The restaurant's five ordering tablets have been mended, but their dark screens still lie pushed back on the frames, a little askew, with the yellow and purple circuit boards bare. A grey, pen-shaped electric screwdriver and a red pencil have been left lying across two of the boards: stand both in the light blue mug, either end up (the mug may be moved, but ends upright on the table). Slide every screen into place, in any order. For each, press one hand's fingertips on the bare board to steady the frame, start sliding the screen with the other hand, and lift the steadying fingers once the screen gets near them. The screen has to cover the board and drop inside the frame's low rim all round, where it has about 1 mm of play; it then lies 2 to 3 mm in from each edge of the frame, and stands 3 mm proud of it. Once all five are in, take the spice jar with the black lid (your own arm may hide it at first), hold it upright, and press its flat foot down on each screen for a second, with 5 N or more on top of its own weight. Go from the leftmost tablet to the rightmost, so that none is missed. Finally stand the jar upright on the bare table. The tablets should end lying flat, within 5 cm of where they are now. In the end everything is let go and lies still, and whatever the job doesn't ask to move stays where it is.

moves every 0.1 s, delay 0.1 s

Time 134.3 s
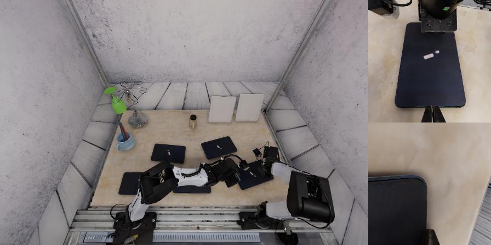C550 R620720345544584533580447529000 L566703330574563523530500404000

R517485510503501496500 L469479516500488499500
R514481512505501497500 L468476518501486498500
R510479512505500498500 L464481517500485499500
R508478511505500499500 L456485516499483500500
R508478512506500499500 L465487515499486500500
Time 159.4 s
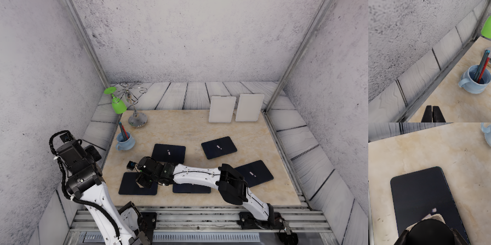C550 R438696327431570520528500596043 L389644333443553564575500566000

R507512498499500495490
R507512498499500496490
R507512498499500496490
R507512498499500496490
R507511498499500496490
R507511498499500496490
R507512498499500496490
R502497499500500500490
R498482500501500504490
R494467502503500508490
R489453503504500512490
R490435503504500513490
R491417503504500513490
R490418503504500514490
R486422504505500517490
R492429509505502516490
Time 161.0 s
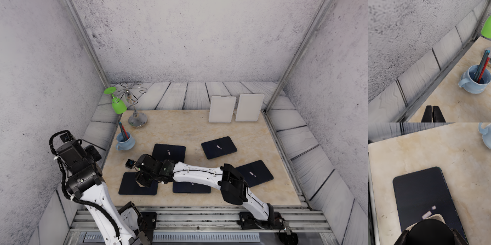C550 R439691326433572519528500596043 L389644333443553564575500566000

R497429513505503515490
R495427513506503517490
R490423512506503519490
R486422508507502521490
R484421505506501521490
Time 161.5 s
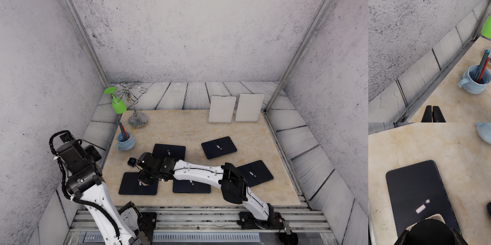C550 R442693329437575520530500595043 L389644333443553564575500566000

R484421504506500522490
R483421504506500522490
R485425504506500521490
R496429515506503519490
R508441526505505515490
